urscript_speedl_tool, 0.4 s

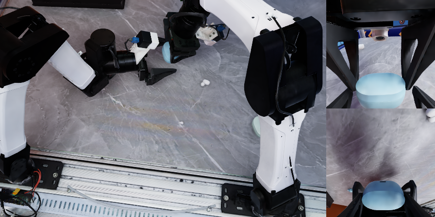R 25 595 452, -30 95 3, 21 10 -97, 59. L 15 622 450, 97 9 22, 20 12 -97, 87. Camera 701, 0 91 42, 100 0 0

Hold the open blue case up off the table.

speedl(in_tool([0.000, 0.000, 0.000, 0.00, 0.00, 0.00]), a=5) # right
rq_move(108) # right
speedl(in_tool([0.000, -0.001, 0.000, 0.00, 0.00, 0.00]), a=5) # left
rq_move(23) # left
